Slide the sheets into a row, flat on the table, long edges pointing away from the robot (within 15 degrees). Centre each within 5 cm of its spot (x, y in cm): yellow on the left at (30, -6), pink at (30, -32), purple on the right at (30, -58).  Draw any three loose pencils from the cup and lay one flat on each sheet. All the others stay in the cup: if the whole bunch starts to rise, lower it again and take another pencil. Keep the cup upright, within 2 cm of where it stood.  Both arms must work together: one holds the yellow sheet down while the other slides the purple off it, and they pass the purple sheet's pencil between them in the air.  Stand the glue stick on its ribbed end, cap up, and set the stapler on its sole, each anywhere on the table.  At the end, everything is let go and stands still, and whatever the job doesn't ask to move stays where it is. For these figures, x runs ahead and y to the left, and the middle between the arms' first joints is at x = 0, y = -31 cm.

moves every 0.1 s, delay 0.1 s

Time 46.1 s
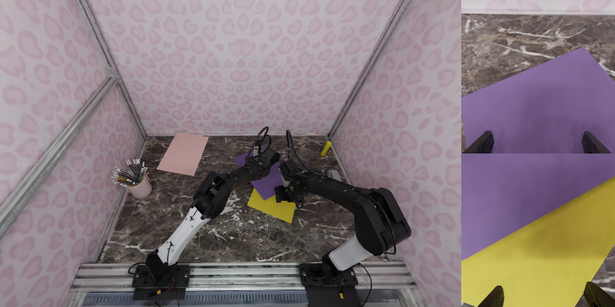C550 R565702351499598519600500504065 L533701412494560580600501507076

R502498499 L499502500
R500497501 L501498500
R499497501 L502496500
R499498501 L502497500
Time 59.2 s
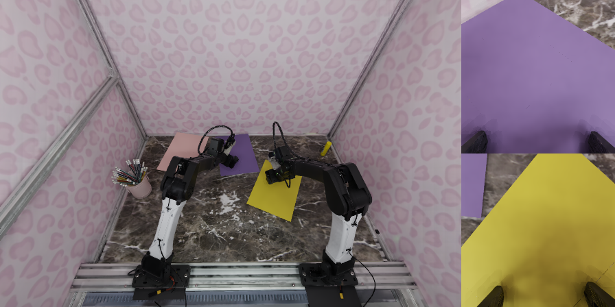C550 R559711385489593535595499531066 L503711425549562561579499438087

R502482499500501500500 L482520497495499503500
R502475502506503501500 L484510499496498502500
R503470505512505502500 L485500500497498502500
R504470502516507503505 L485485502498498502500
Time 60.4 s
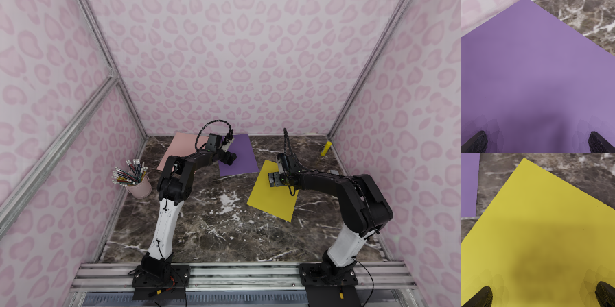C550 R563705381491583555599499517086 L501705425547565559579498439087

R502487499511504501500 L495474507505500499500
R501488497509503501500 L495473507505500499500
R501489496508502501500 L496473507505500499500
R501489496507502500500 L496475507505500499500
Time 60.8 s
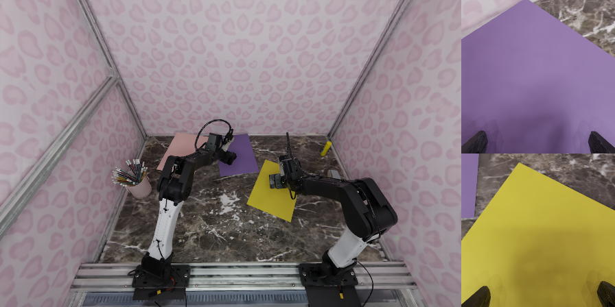C550 R564705380492580560599500514088 L500704425547565560579499439087

R502490496507502500500 L497481506504500499500
R501490497506502500500 L499492503
R500491498506501500500 L500502500
R500489500505501500500 L501507498
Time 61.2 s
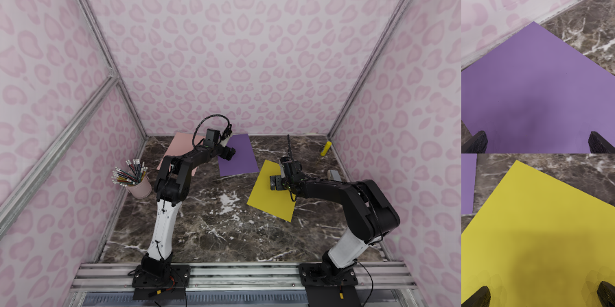C550 R565705378492579561599500513088 L499697427547562563580501440087

R499489500505500500500 L502507498
R500490500505500500500 L501507498
R500489500505500500500 L501506498
R499491500504500500500 L501506498
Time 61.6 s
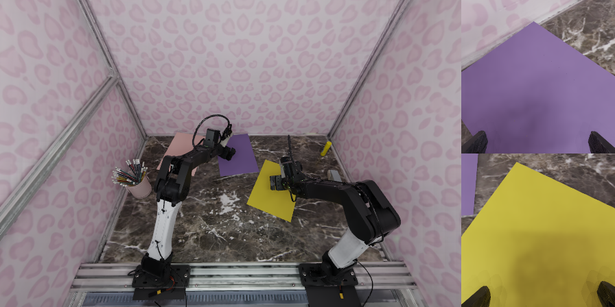C550 R565704378492578562599500513088 L499697427547562563580501440087

R499494501 L501506498
L501506498
R501502499 L501506498
R501502499 L501506499
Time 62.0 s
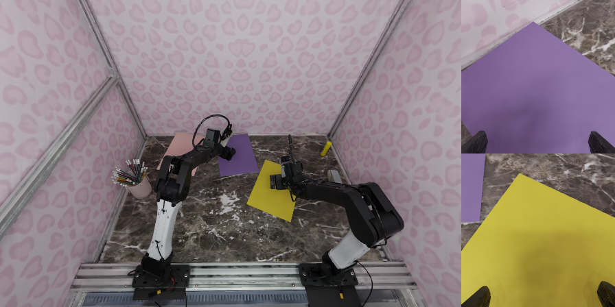C550 R564702379492576565599500513088 L499697427547562563580501439087

L501506499
L500506499
L500506499
L501505499
L500505499
L500505499
L500505499
L500505499
L500504499
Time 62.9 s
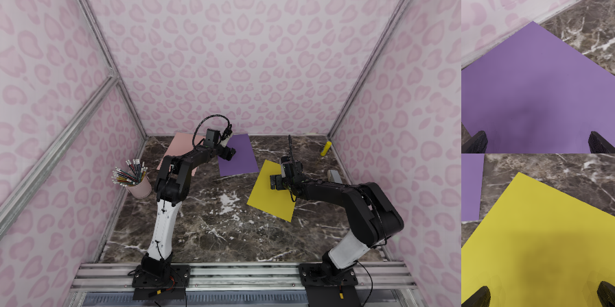C550 R565702378492576565599499513088 L499697427547562563580501439087

L500502499
hold
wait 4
R500509500 L486499501499502501500
R500518500 L471499501499503502500
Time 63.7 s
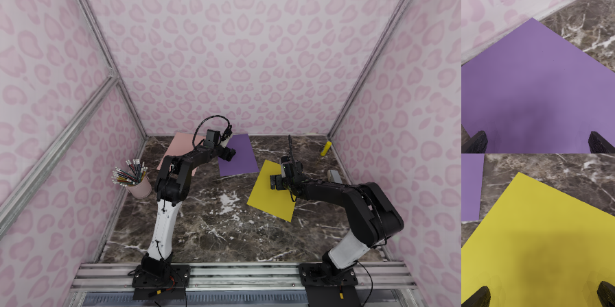C550 R565702378492576565599500513088 L499698427547562562579500439087

R500520500 L467499501499504502500
R500525498 L458498502499504502500
R500524497499500499500 L457494501499505502500
R499522498499500499500 L463492500499506501500
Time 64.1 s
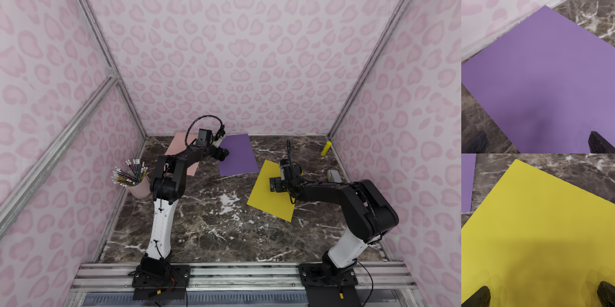C550 R565708378493576564599499512088 L489700428548564560578500438087

R500523495497500499500 L462489501500506501500
R500522492495499499500 L461487503501506500500
R501525487493499498500 L462484505502505500500
R500527478490498497500 L460483507503504500500
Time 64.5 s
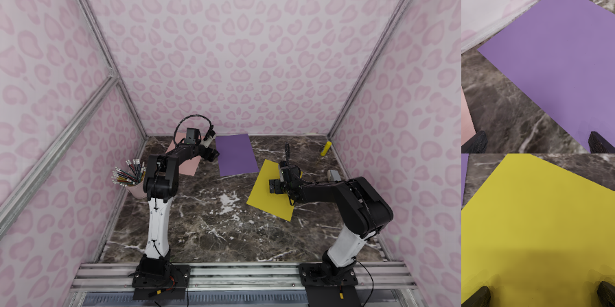C550 R565711378492576564599499512088 L476702428549567556577498436087

R499529469488497497500 L459486507502504500500
R499531462487496496500 L461489506502504499500
R497532451484494496500 L460493506501504499500
R494533442482493495500 L459498505500504499500
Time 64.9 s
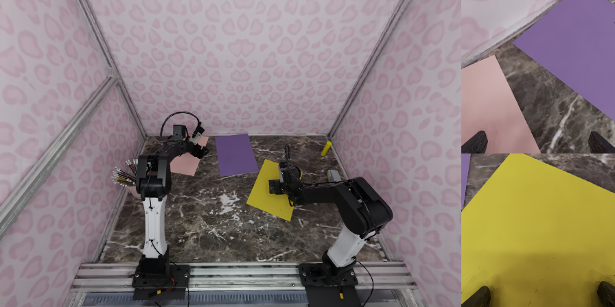C550 R564711377493574567599499512088 L462699430550565557576499435087

R494534437480492495500 L461499504500504499500
R492534435480492494500 L460499505501503499500
R491534433479492494500 L460497506502503498500
R490534433479492493500 L461496508503502498500
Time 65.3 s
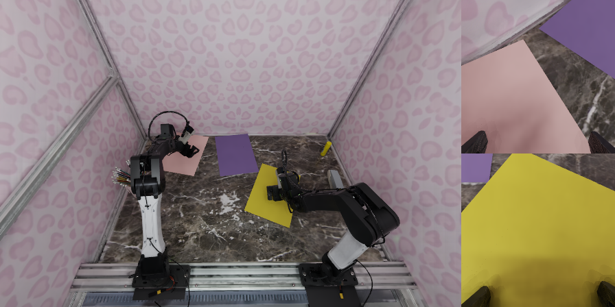C550 R560711369489575565598499518088 L448700432550565557576499435087

R485533434480491493500 L465500507503502498500
R481532436482490492500 L469504505502501499500
R484532441483491492500 L478505503
R482532445484491492500 L488501502
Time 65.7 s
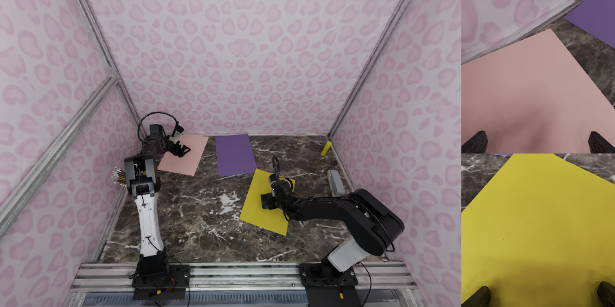C550 R550711359484576562596499526088 L436702435550563559577499436087

R480531449485491491500 L496496501
R480531452486490491500 L499492501
R477531457487490491500 L499491502
R475531462488490491500 L499491502
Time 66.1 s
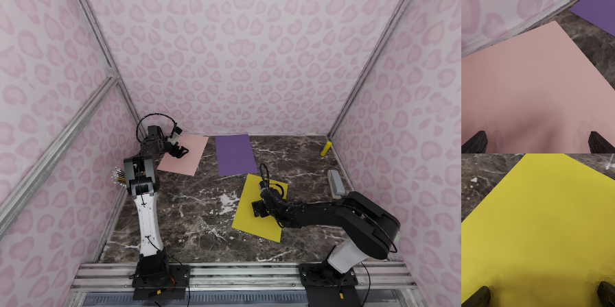C550 R540711351479576561594499534088 L434704435551563558576499435087

R475531465488490491500 L499491502
R473532466489489491500 L499494501
R472532467490488490500 L499498500
R476533468490488490500 L498500499
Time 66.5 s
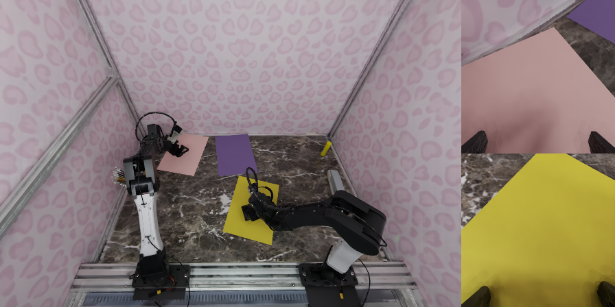C550 R527711348474575561591499540088 L435702435552562559575500434087

R474534469490488490500 L498500500
R473535470491488489500
R476535470491488489500
R475536470491488489500
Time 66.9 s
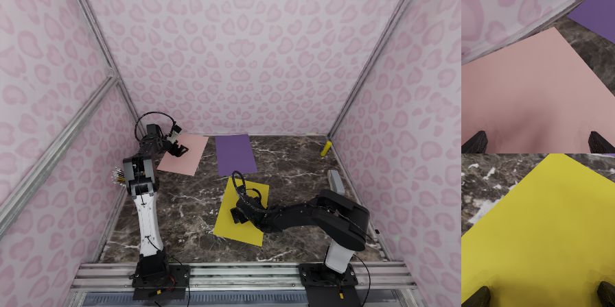C550 R514711346469573561588498547088 L434702435552562559575499434087

R475537470491488488500
R477537471491488488500
R475539470491488487500
R476540471492487487500
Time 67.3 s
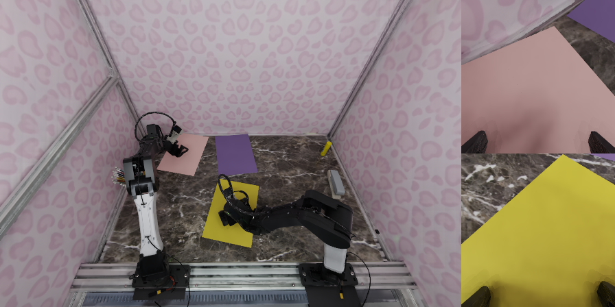C550 R501711345464571560585498553088 L434702435552562559575499434087

R478541472492488486500
R478542472492487486500
R477544472492487485500
R480545473492487485500
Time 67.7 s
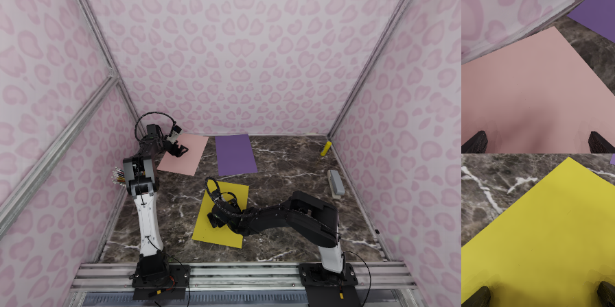C550 R488711343459570559581499558088 L434702435552562559575499434087

R479547475493487485500
R478549477493486484500
R481549479493487484500
R481551482493486484500
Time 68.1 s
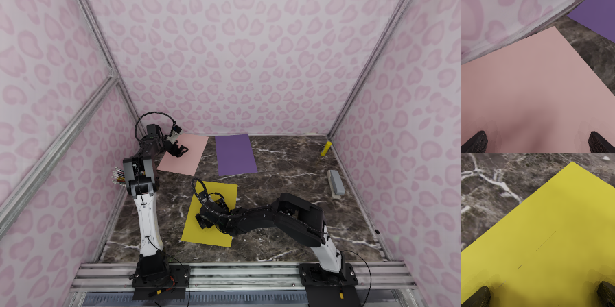C550 R475711343454568558577499563088 L434702435552562559575499434087

R482553486493487483500
R485554487493487483500
R486556492493488484500
R487558496493489484500
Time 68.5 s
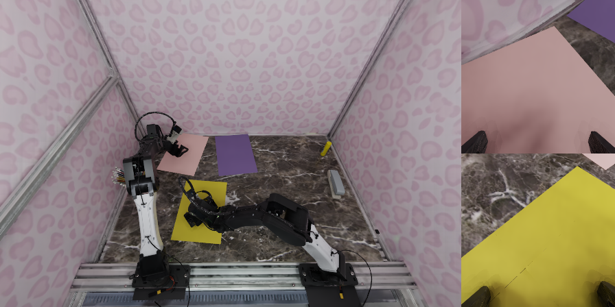C550 R462711345449566555573498569088 L434702435552562559575499434087

R491557497493490484500
R492556501494492485500
R493553504495493487500
R500553502495494487500
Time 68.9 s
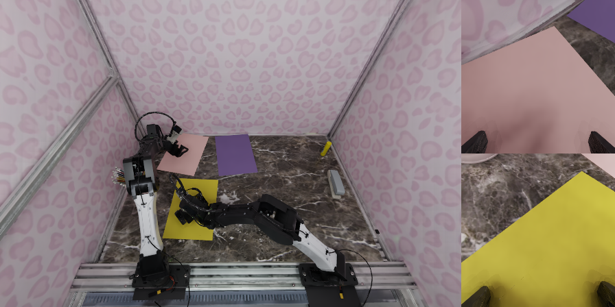C550 R451711349445564553569499573088 L434702435552562559575499434087

R506545499496495489500
R509537497497496491500
R507526498498497493500
R504516500499498496500
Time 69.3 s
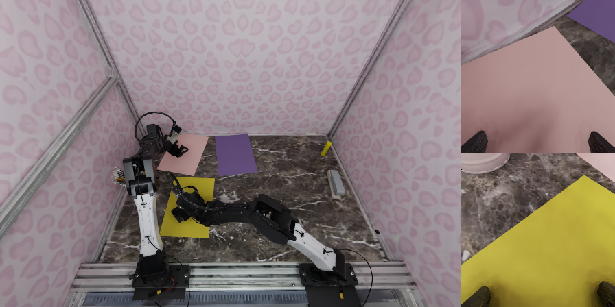C550 R447711351442563552567499575088 L434702435552562559575499434087

R504504500499498496500
R503494500500498497500
R502490500500498497500
R501483500500498498500
R501478501
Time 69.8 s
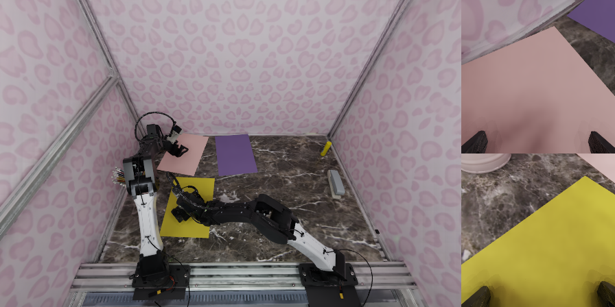C550 R447711351442563552566498575088 L434702435552562559575499434087

R500474501
R498471502501499501500
R496469503501499503500
R495468503501499504500
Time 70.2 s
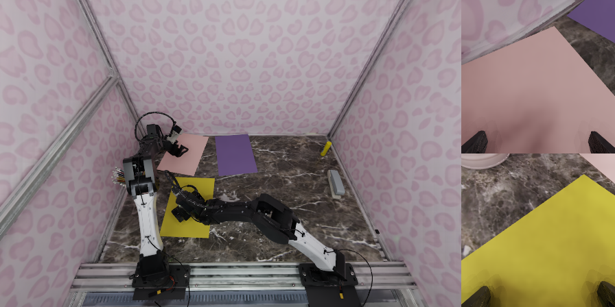C550 R448709350444566551566497575088 L434702435552562559575499434087

R494468503502499504500
R494468503502499504500
R494468503502499504500
R495471503501499504500
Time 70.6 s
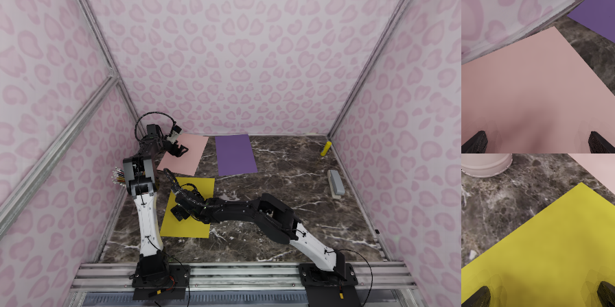C550 R448706350444565551565497576088 L434702435552562559575499434087

R495473503501499504500
R496476503501499504500
R496477503501499504500
R496478503501499504500
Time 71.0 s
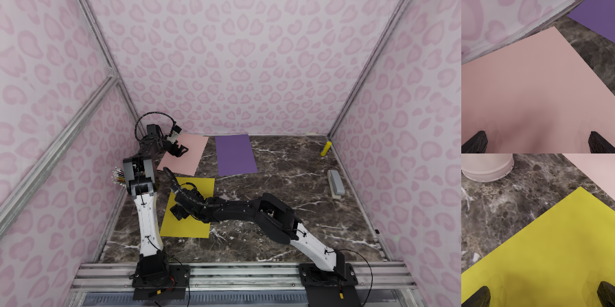C550 R447705351443565551565497576088 L434702435552562559575499434087

R496478503501499504500
R496479503501499503500
R497485502
R499493500
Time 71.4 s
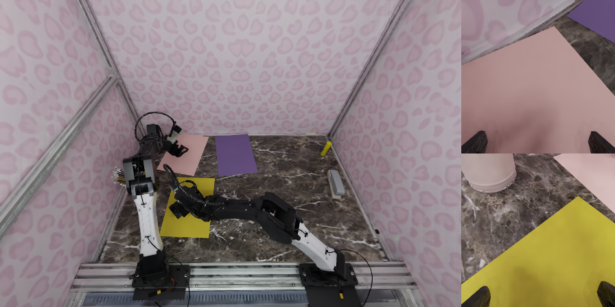C550 R446700351441562551565499576088 L434702435552562559575499434087

R501502499
R501507499
R501507499
R501506499
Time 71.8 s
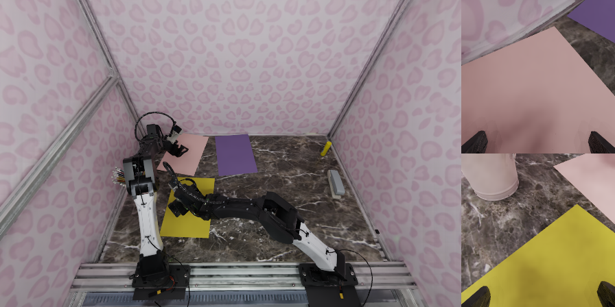C550 R446698351440562551565499576088 L434702435552562559575499434087

R501506499
R500505500
R500505500
R500505500
R500505500
R500505500
R513505514500508499500
R525504527500515499500
R542504546500524498500
R556504559499531497500
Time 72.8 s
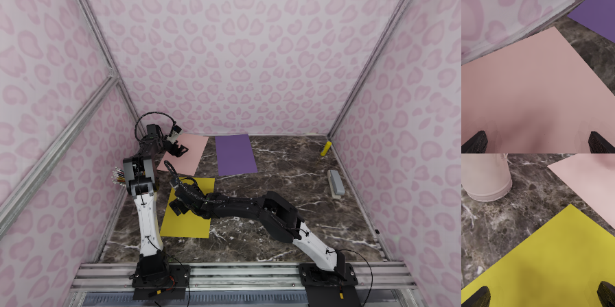C550 R448698355443562554568498573088 L434702435552562559575499434087

R562501566499532498500
R562497566500531499500
R560494564501527500500
R557492562502525500500
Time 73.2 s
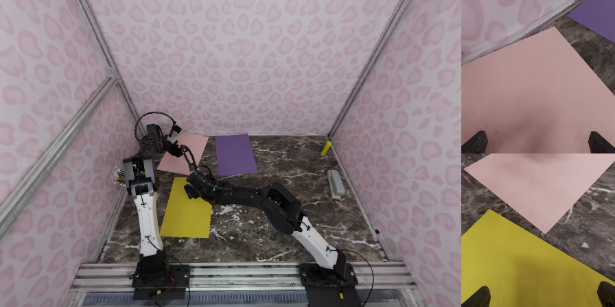C550 R468701377466564568588496548088 L434702435552562559575499434087

R555491562502522501500
R554492563502520501500
R555498563501518501500
R557507561500517499500
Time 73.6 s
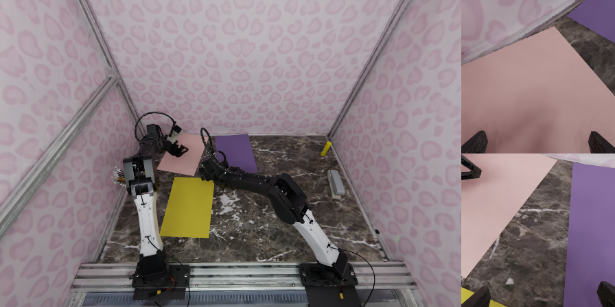C550 R482696395477562575595497531088 L434702435552562559575499434087

R557516560500517498500
R557523557499516498500
R553524553499516498500
R549522550500515499500
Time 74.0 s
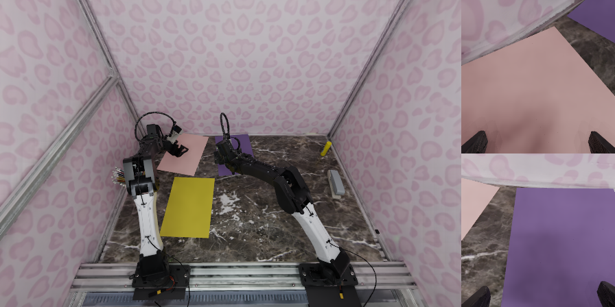C550 R502697419491560579599498513088 L434702435552562559575499434087

R534520535500512499500
R521521520500509499500
R510519506499506499500
R501517498499504499500
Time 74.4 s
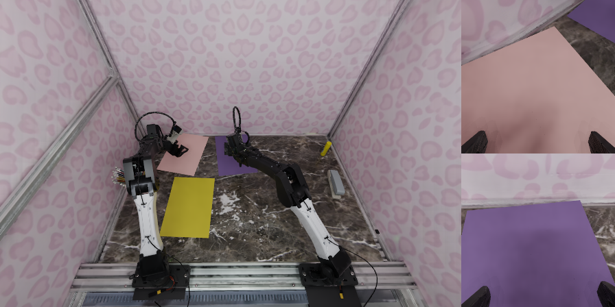C550 R512699430498559581600499503088 L434702435552562559575499434087

R500513497499503499500
R499512497499503499500
R499512497499503499500
R499512497499503499500
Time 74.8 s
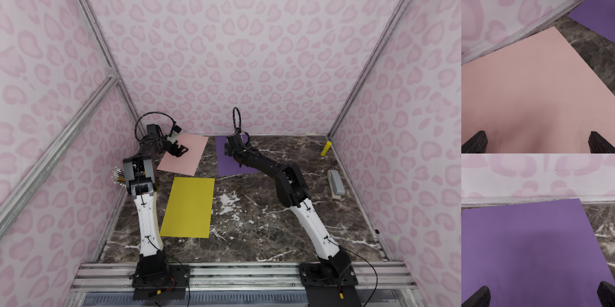C550 R512700430499559581600499502088 L434702435552562559575499434087

R500512497
R500509498
R501503499
R501499501
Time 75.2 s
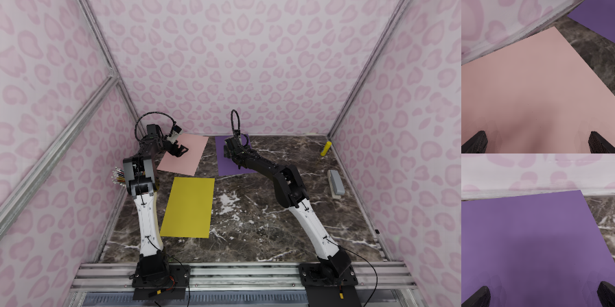C550 R511704429501560580600497501088 L434702435552562559575499434087

R501496501
R500497501
R500497501
R500497501
R500497501
R500497501
R500497501
R500497501
R500508501
R500518501
R502531497498500499500
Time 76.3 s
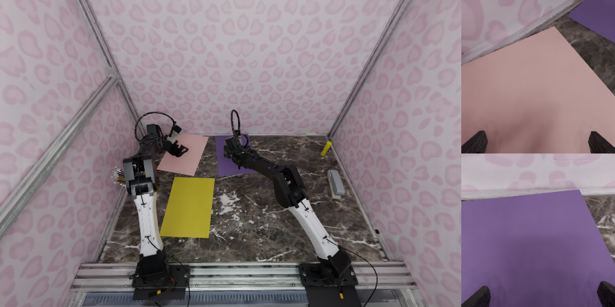C550 R511703429501560580600498500088 L434702435552562559575499434087

R504545493495500498500
R508557487491500496500
R510560483489500495500
R514548478489500496500
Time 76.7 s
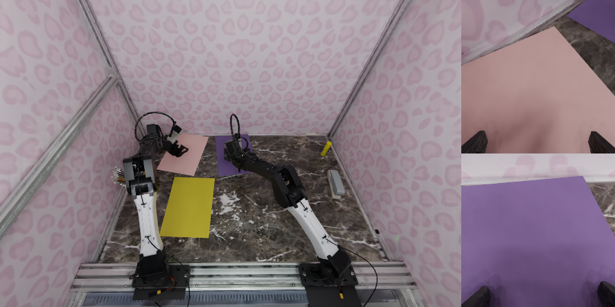C550 R512710428502561579600497500088 L434702435552562559575499434087

R520545471488500496500
R530546460485500494500
R537547451482500493500
R531547456482500493500
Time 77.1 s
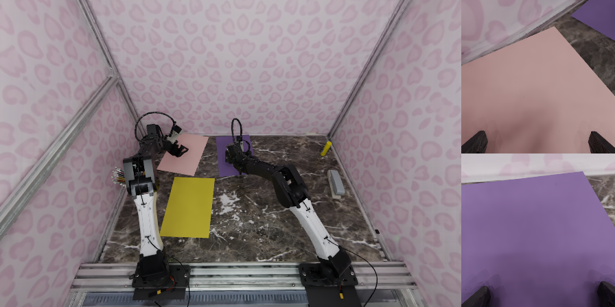C550 R514711425501560580600500499088 L434702435552562559575499434087

R525548463483500494500
R530548460482500494500
R539548450480501493500
R537548452479501492500
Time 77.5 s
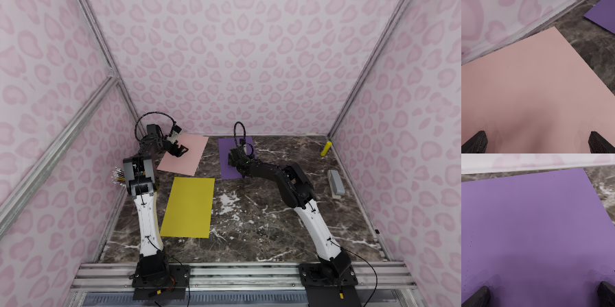C550 R518711419502560580600500498088 L434702435552562559575499434087

R537548455480501493500
R540547452480501494500
R537547454480501493500
R542546451480501493500
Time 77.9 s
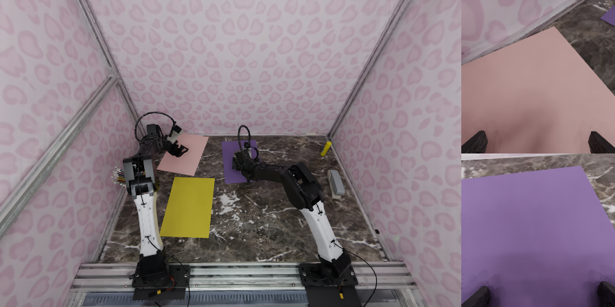C550 R524711413502563578600500497088 L434702435552562559575499434087

R540545453480501494500
R537545455480501493500
R539544452480502494500
R543543447480502494500
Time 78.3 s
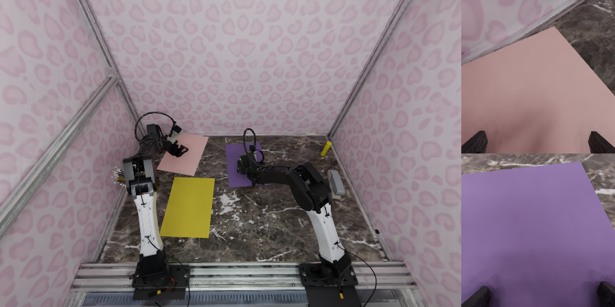C550 R530711407503564577600500496088 L434702435552562559575499434087

R541543449480502494500
R539542452480502494500
R540541450480502495500
R537541453480501495500
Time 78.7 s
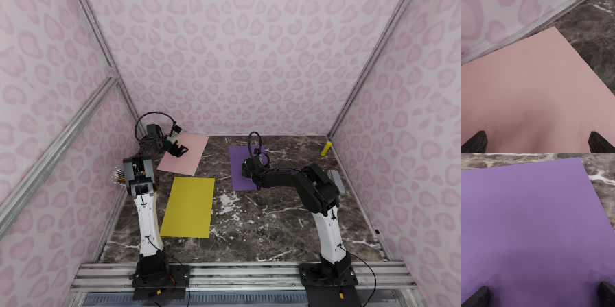C550 R535711401504566575600500495088 L434702435552562559575499434087

R542540447480502495500
R539539449480502495500
R545538441479502495500
R537538450480501495500
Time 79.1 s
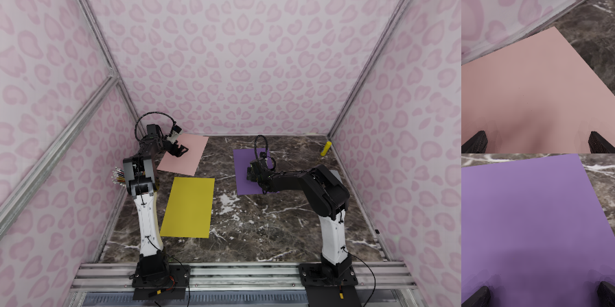C550 R542711394504568573600500494088 L434702435552562559575499434087

R539537446480501495500
R538537447480501495500
R544537439479501495500
R537537447480501495500
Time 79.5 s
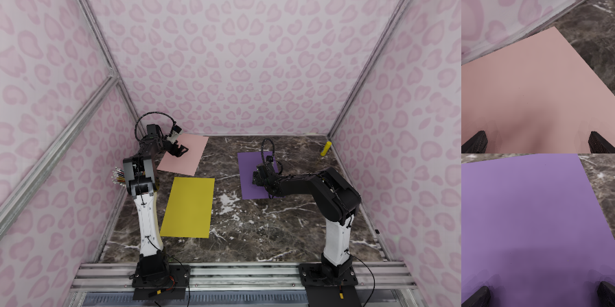C550 R549711387505570571600501493088 L434702435552562559575499434087

R538537444479501495500
R537537443479501495500
R533537446479501495500
R537537443478501495500
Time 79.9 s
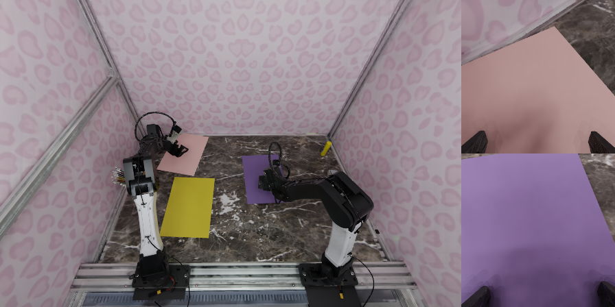C550 R555711381505572569600501492088 L434702435552562559575499434088

R540536438477501496500
R537536441477501496500
R536536441477501495500
R536536439476500496500
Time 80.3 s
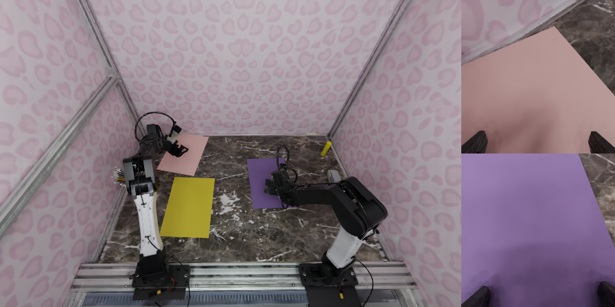C550 R562711375506574567600501490088 L434702435552562559575499434088

R532536442477500495500
R537536436476500496500
R528535444477499495500
R531535440477500496500
